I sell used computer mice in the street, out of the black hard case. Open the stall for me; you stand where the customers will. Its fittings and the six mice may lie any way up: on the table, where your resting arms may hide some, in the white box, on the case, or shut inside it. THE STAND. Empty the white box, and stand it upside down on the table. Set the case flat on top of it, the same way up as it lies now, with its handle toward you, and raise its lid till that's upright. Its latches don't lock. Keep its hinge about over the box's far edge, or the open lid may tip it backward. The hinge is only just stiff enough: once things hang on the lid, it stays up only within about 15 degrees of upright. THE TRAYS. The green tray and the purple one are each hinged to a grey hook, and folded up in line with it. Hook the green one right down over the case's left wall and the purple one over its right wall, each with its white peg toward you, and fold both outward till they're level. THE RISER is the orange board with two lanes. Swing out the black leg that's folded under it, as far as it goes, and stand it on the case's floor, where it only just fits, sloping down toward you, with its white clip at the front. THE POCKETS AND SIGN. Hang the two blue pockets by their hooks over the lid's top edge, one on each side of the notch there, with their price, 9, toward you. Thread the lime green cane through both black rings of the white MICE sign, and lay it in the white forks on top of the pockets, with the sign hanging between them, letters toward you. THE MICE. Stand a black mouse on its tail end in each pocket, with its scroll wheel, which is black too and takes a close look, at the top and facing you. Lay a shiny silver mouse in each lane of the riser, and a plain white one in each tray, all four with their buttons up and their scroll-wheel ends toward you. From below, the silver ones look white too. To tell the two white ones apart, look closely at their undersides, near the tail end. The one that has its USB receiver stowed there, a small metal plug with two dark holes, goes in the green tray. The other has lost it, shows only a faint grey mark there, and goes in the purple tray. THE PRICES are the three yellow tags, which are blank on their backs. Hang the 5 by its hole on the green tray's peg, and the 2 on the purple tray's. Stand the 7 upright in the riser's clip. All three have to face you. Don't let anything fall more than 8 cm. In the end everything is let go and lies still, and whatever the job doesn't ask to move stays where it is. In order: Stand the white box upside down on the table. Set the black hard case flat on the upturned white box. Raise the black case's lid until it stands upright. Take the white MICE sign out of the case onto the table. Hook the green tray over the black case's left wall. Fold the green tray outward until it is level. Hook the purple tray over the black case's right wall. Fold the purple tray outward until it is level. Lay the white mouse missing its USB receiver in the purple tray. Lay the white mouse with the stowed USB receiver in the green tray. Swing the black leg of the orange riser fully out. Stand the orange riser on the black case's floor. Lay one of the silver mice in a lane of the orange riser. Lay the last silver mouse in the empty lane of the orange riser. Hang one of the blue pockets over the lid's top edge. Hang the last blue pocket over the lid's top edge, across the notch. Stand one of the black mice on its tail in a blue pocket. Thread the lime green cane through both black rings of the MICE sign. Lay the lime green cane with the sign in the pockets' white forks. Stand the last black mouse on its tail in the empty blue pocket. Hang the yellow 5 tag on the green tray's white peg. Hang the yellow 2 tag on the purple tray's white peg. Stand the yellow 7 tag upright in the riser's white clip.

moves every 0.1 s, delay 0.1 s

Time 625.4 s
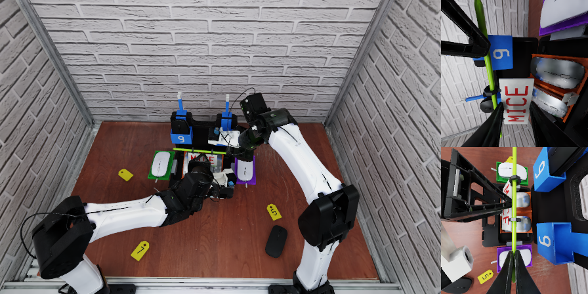C551 R510662374450584523509479597005 L489669373510528596497596473043

L508503499
L506503499
L503503499
L500503500
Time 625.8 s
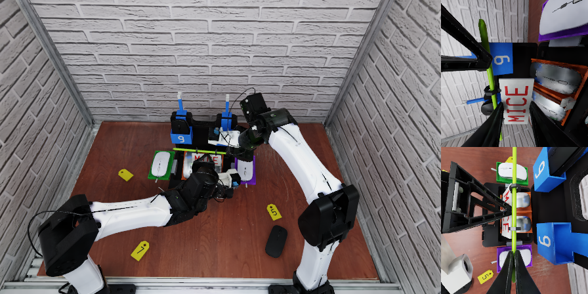C551 R510662375450584523509479597005 L492669373510527596497596473043

L499502500
L499502500
L499503500
L499503500
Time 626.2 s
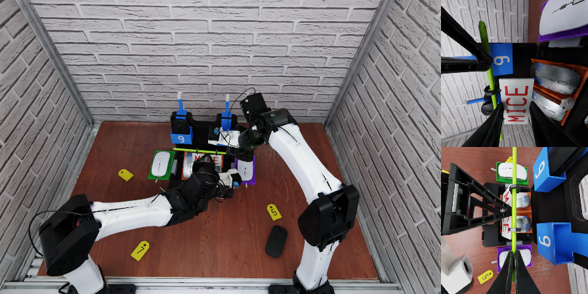C551 R510662374450584523509479597005 L492669373510528596497596473043

L499502500
hold
hold
hold
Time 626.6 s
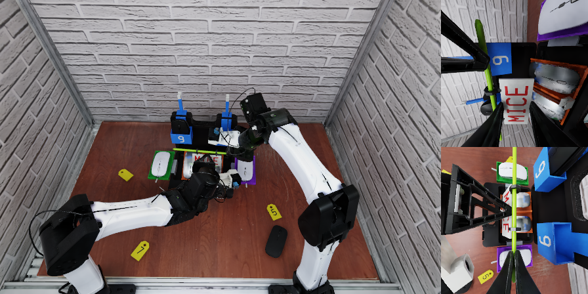C551 R510662374450584523509479597005 L492670373509528596497596472043

hold
R500500499499500500519
R500500499499500500519
R500500500500500500515
hold
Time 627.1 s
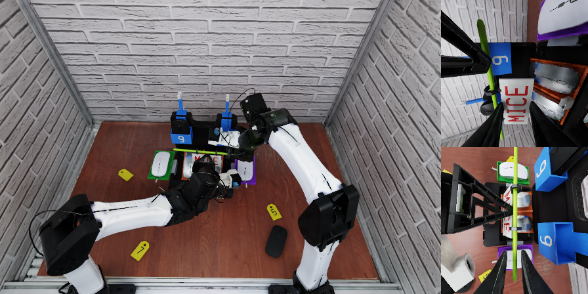C551 R510662374450584522509480597023 L491670373509528595496596472043

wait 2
R503493499
R506487497
R513475495
R519463493
R519465494
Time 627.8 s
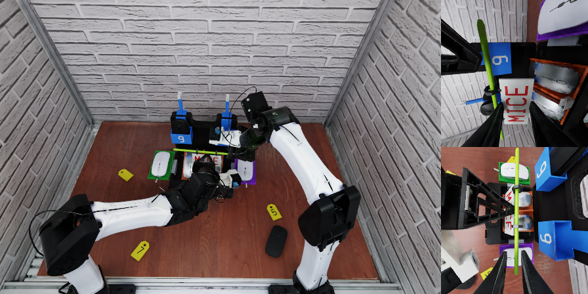C551 R511659373450584522509480597023 L491670373509528595496596472043

R521473504504500504500 L498487508503500499500
R522482514505500506500 L497474516506499499500
R521485519507501507500 L498469518507500499500
R520481526511501509500 L498459523509500498500
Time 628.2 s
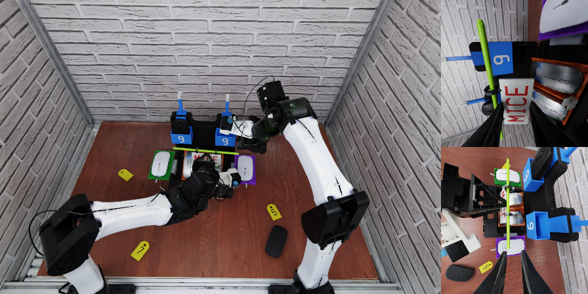C551 R519650376448581527513476596023 L491668374509527596496596473043

R516478532514500511500 L498458524510501499500
R513479531514499511500 L500462521509501500500
R515479535515500511540 L500461522510501500500
R515479537516500512540 L500461524510502500500
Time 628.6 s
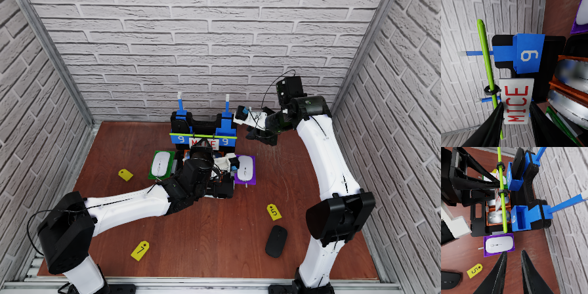C551 R526646384442573535519469593032 L489657381507519598499598481043

R512480534515500511540 L500466522509502500500
R515479536516500511530 L499463523510502500500
R515479537516500512521 L500460523510502500500
R514482534514500510506 L502464521509502501500
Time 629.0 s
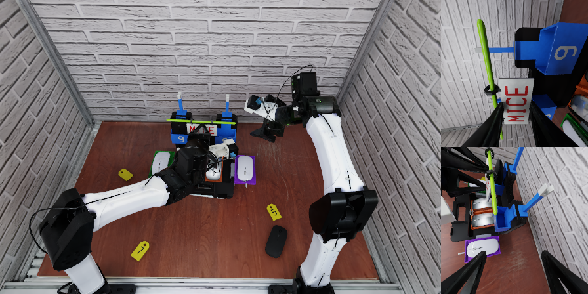C551 R532642394435561545524460589088 L488647388506511599499599489043

R509486524510500507500 L501464525509502501500
R501489513507499504500 L501469526509502501500
R498490507505499503500 L502475523508502501500
R498490505504500502500 L503484523506502501500
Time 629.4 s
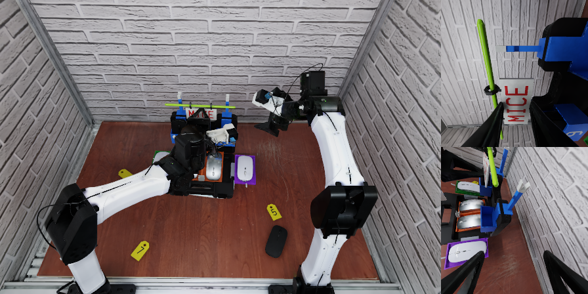C551 R535640400432554550527456585091 L487637396506503600500600497043

R498492504503500502500 L505490521504502501500
R499493503503500501500 L505493521503502501500
R500494503 L504495515502502501500
R500495502 L503496512502502501500
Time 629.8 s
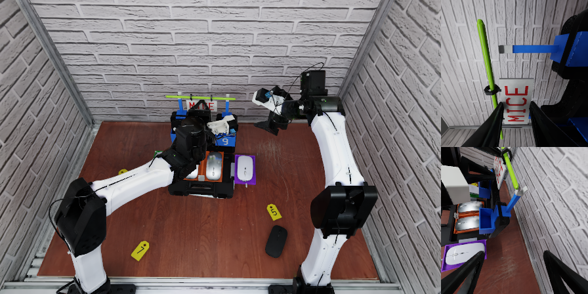C551 R535639401431552551528454585091 L488635402505501600500600499043

R500496501 L503497511502503501500
R500497501 L503498512502502501500
L503498513
L503497512
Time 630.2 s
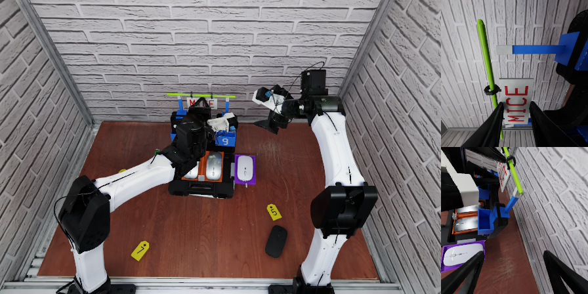C551 R535638401431551551528453584091 L488635405506500600500600500043

L503496512
L502497510
L502497507
L502498505
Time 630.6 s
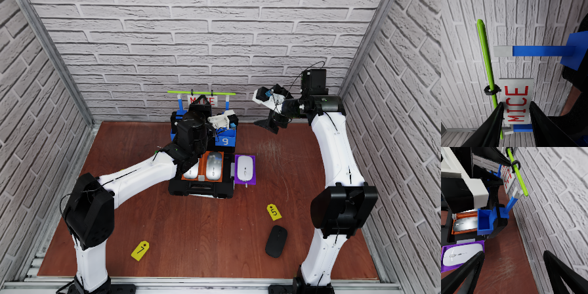C551 R535638401431551552528453584091 L488635408506500600500600500043

L503498503
L502497503
L502498503
L502498503
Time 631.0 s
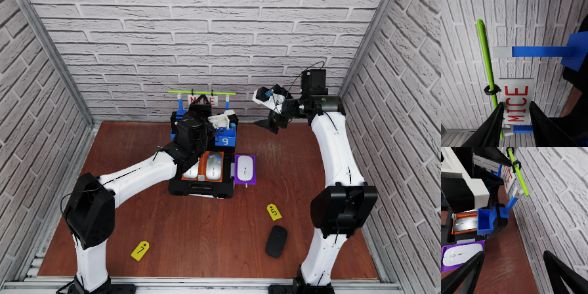C551 R535638401431551551528453584091 L488635408506499600500600501043

L501499502
hold
hold
hold
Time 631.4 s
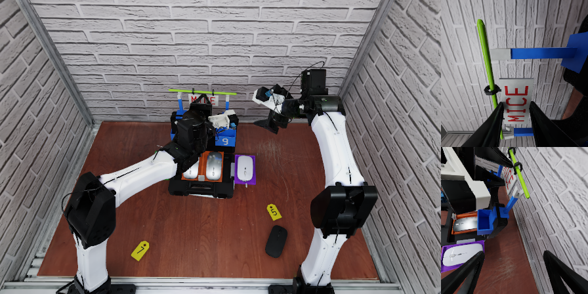C551 R535638401431551551528453584091 L489635409507499600499600501043

hold
hold
hold
hold
hold
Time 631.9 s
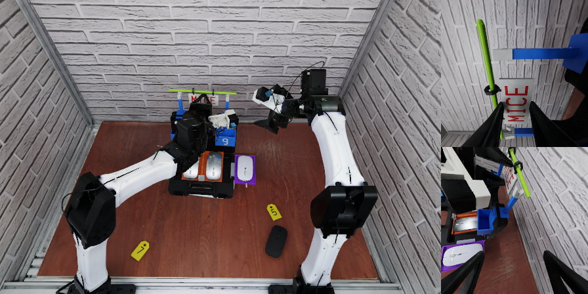C551 R535638401431551551528453584091 L489635409507499600499600501043

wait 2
L500503500
L501505499499499499500
L501508499
L501511499
L502514499
L502517499
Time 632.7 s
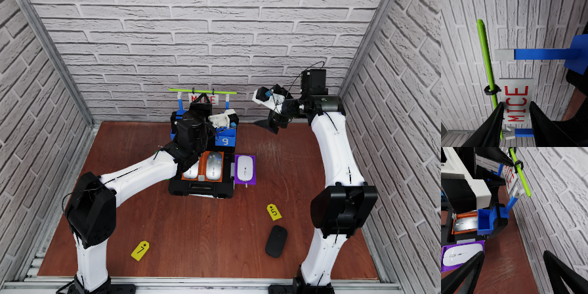C551 R535638401431551551528453584091 L489634409507498600500600502043

L502518499
L502519499
L501519499
L501518498
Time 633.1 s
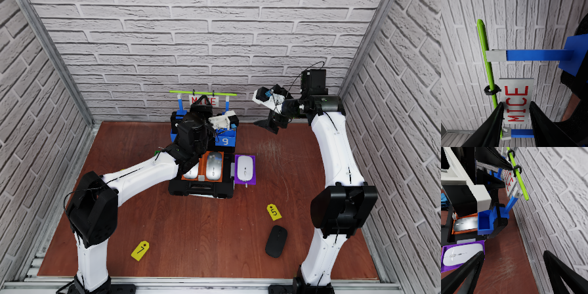C551 R535638401431551551528453584091 L489636409507498600500600502043

L501515498
L501513498
L501511498
L501511498
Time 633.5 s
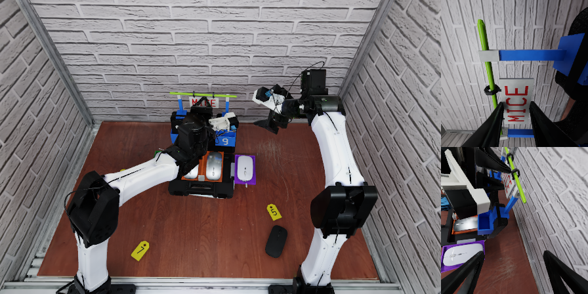C551 R535638401431551551528453584091 L489638409507497600500600503043

L501512498
L501512498
L501510499
L500506499
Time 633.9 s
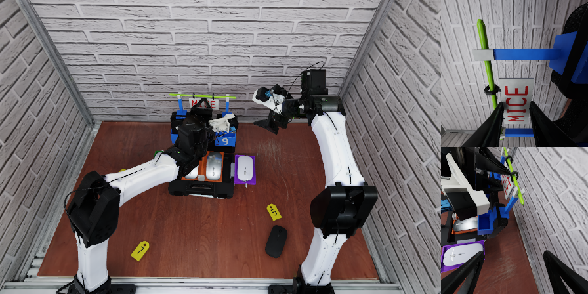C551 R535638401431551551528453584091 L489639409507498600500600502043

L500503500
hold
hold
hold
